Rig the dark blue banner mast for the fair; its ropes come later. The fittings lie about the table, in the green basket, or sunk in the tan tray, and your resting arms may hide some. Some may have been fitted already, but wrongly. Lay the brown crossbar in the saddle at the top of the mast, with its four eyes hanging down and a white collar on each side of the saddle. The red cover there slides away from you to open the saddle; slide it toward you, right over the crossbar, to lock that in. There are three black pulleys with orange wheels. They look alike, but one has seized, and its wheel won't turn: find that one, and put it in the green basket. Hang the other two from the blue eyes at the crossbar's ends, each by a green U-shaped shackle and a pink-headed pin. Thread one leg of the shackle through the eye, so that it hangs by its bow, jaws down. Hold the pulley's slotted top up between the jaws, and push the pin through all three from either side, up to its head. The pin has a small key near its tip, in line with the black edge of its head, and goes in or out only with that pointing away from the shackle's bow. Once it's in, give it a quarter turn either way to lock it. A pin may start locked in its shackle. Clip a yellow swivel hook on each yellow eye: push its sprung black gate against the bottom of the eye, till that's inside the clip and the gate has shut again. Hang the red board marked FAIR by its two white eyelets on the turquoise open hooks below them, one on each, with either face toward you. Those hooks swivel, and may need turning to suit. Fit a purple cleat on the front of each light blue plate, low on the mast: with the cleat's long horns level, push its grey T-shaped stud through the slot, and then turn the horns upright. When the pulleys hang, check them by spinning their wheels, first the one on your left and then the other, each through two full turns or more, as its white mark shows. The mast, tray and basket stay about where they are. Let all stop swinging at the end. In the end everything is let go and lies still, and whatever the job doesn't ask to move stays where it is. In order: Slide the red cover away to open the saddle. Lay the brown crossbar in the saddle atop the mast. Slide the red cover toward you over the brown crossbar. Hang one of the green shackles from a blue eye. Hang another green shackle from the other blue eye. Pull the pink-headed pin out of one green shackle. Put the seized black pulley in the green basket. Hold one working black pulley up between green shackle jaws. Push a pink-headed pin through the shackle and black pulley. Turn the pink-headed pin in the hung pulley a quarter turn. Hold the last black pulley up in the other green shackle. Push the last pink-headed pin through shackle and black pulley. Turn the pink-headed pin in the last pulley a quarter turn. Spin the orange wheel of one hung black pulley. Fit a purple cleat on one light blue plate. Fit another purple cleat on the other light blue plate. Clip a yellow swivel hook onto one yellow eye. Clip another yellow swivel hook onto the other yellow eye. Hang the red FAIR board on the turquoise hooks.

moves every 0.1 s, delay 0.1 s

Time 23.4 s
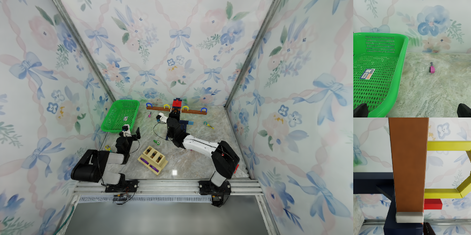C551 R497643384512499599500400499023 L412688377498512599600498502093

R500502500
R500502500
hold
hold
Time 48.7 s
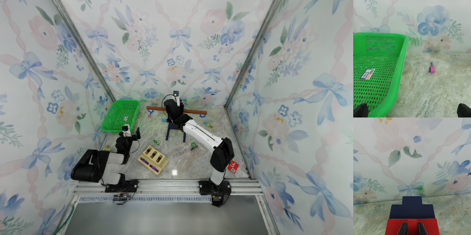C551 R499636395512523597599500487010 L412688377498512599600498503093

R498503471
R498503478
R499503482
R499503485
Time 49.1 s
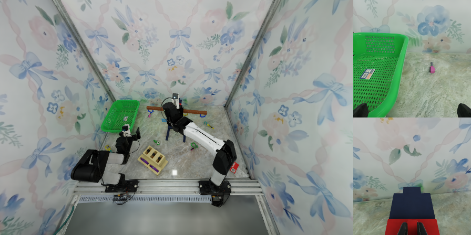C551 R499636391513523597599500487010 L412688377498512599600498503093

R499503485
R499503485
R499503485
R499503488
R500502493
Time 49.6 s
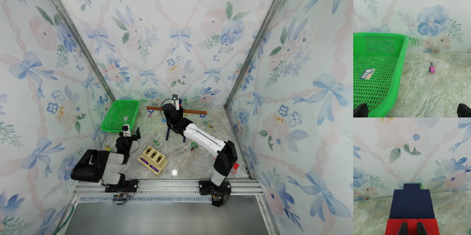C551 R498636388513523596599500487010 L412688377498512599600498503093

R500502497
R501502499
R501502500
hold
R500502500499499500520
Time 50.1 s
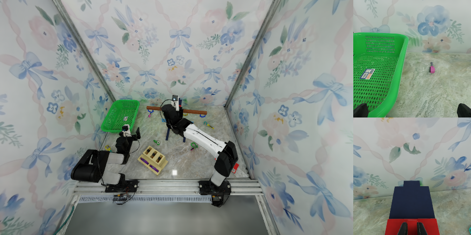C551 R498636387513524596599500487013 L412688377498512599600498503093

R501502500499499500520
R501500501500499500514
R502496503
R502496503
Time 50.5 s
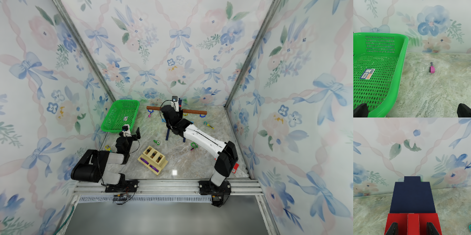C551 R498637387512525596599500487029 L412688377498512599600498503093

R501496503
R499491487
R497486471
R499485468
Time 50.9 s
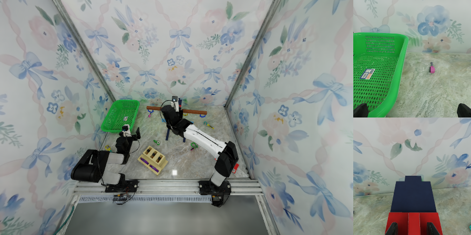C551 R496636383509525596600499491029 L412688377498512599600498503093

R501484470
R507490484501505500500
R509497493500506499500
R507499498500505499500
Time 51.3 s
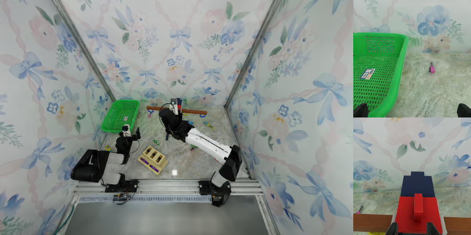C551 R496634377509525596600500491029 L412688377498512599600498503093

R505496499501504500500
R504495499501504500500
R504494499502504501500
R502494500502503501500
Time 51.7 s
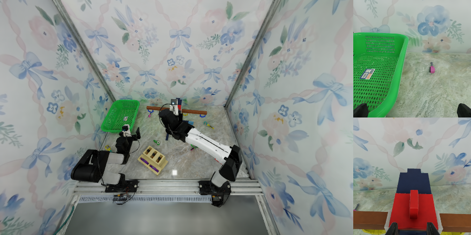C551 R497634377511526596599499489029 L412688377498512599600498503093

R501494500
R500495501
R499497501
R498500501
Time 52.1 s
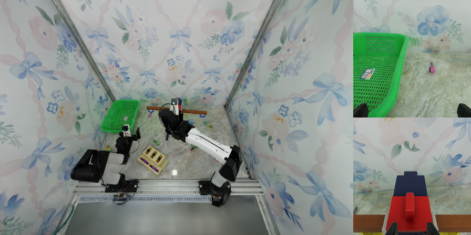C551 R498632377513524596599500487029 L412688377498512599600498503093

R498501501
R498502501
R498502501
R498502501
R498502501
R498502501
R498502501
R498502501
R499502501
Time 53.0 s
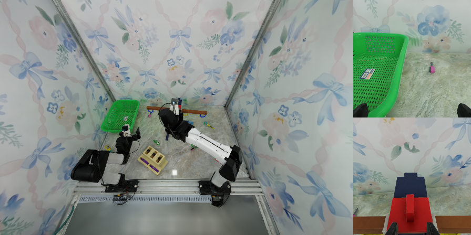C551 R497632377513524596599500487029 L412688377498512599600498503093

hold
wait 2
R512503485 L507505499491506511500
R525505471498499499500 L515509498482512522500
R534519462494496494500 L521512498476519531493
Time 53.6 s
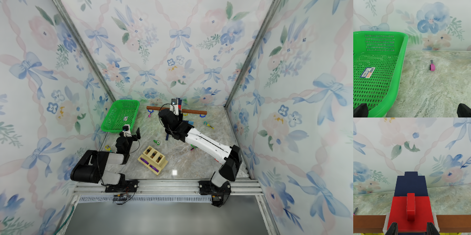C551 R498635375512525596599498488029 L412688376500517599600505500093

R540524461490495492500 L524518497471523536493
R538543467484492487513 L526535493466527538485
R532563472477489483513 L527544488463531538489
R528580475471487479519 L527543484464535536483
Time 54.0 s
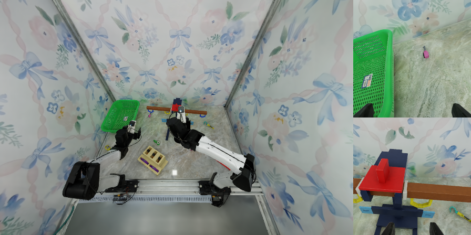C551 R509644364508534594599489496042 L419688378511539591590534475076

R527584474468485479513 L527538482466537534489
R528583476466485481508 L528538481467541531483
R528581477465485483500 L528537478468543528489
R527579486465485487500 L528534477469545524481
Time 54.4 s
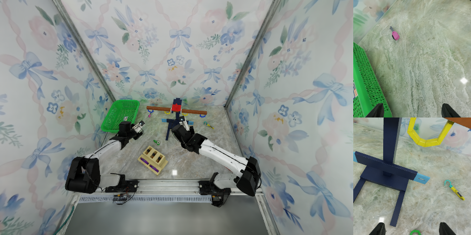C551 R518671358507563577594471516055 L427696378523571566556546431053

R526580492464484490500 L528531475470547520487
R524582497464483494500 L529528473471549515482
R520584499464482498500 L528527471471551511489
R516580499467481504500 L529525469471552506490
